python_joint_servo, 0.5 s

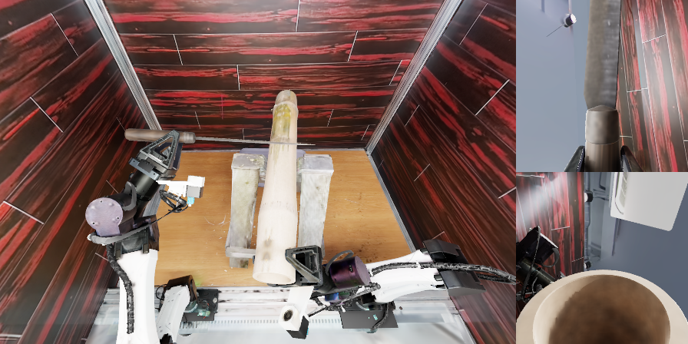R joints 90 71 36 84 4 -96, 8 32 459, 6 68 73, -9 -72 69, 76. L joints 12 47 61 29 43 85, 230 236 568, 68 -56 48, 62 7 -78, 25. Camera -118 58 878, 63 0 -78, -1 -100 -1
right.servo_j([1.573, 1.248, 0.621, 1.457, 0.073, -1.669])
right.gripper.move(0.076)
left.servo_j([0.210, 0.813, 1.060, 0.499, 0.751, 1.477])
left.gripper.move(0.025)

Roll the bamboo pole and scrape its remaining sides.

right.servo_j([1.575, 1.249, 0.620, 1.455, 0.079, -1.667])
right.gripper.move(0.035)
left.servo_j([0.101, 0.997, 0.957, 0.717, 0.712, 1.545])
left.gripper.move(0.000)
